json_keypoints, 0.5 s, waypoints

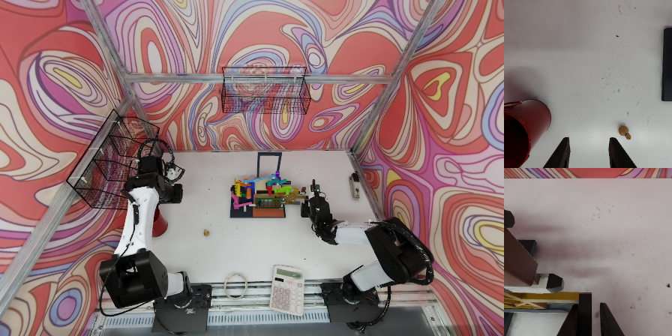R 359 -209 71, 86 -1 -50, -1 -100 0, 17. L 309 347 200, 40 -5 -91, -1 -100 5, 33. Camera -123 65 890, 64 -2 -77, -2 -100 1
{"right": {"points": [255.9, -208.2, 131.5, 359.6, -190.4, 70.9, 359.4, -227.6, 70.9]}, "left": {"points": [261.0, 352.8, 310.0, 309.1, 320.7, 201.6, 309.5, 373.2, 199.0]}}

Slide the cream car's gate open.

{"right": {"points": [250.0, -223.8, 132.6, 354.5, -206.5, 73.1, 354.2, -243.5, 73.4]}, "left": {"points": [260.8, 352.7, 310.0, 309.0, 320.2, 201.7, 309.4, 373.5, 199.0]}}
